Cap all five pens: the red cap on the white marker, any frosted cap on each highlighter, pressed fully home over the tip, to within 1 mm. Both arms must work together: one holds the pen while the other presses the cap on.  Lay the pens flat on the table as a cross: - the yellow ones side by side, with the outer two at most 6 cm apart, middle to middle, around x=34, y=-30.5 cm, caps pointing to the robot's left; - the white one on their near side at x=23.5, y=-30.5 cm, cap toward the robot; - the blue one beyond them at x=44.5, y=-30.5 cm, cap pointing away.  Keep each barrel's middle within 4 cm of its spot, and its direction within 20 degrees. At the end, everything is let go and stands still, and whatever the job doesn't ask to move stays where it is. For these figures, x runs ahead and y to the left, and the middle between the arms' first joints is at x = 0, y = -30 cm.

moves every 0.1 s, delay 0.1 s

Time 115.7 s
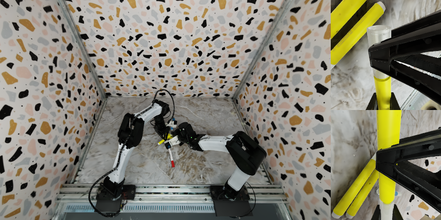C550 R515704370450565557458424550014 L503703358525586455556449434014

R486499489500494502490 L510498511505499495490
R486499490500494502490 L510499512505499495490
R486499490500494502490 L510498511505499495490
R486499490500494502490 L510498512505499495490
R486499490500494502490 L510498511505499495490
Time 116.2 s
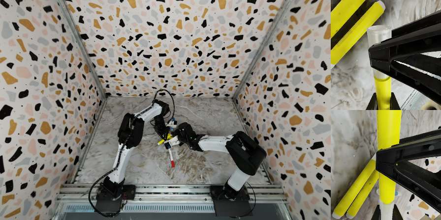C550 R515704369450565557459424551014 L503703358525586455556449434014

R486499490500494502490 L510498511505499495490
R487499490499494502490 L510498511505499495490
R488499491499494502490 L510498511505498495490
R489499492499494502490 L509499511505498496490
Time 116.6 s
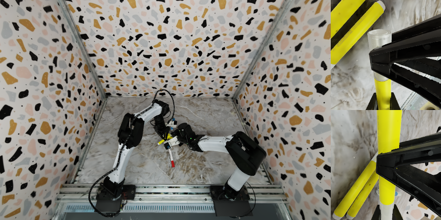C550 R514704369451565558459424550014 L503703358525586455556449434014

R489499492499494502490 L509498511505499496490
R489499492499494502490 L509499511505499496490
R489499492499494502490 L509499511505498496490
R489499492499494502490 L509499511505498496490
R489499492499494502490 L508499512505498496490
R489499492499494502490 L508499511505498496490
R489499492499494502490 L509499511505498496490
R489499492499494502490 L509498511505499496490
R489499492499494502490 L509499511505498496490
R493500495499496501490 L505499507503499497490
R497501498500499500490 L502499503501500499490
R498500499500499500514 L501500501
R499501500500500500514 L501500500500500500490
R501500500500499500512
R514499510501504499500 L495498492496500503490
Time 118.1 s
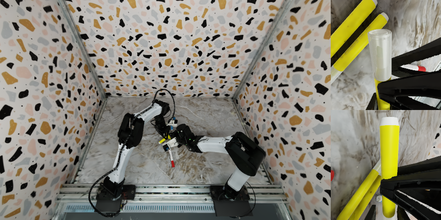C550 R511705365447565554457424549026 L504704361527587459555451432014

R521495514501505499500 L494498490496500503490
R528492516501505499500 L493498489496500503490
R545494513495510495500 L493499491497493504490
R560496511489516491500 L492499490497486505490
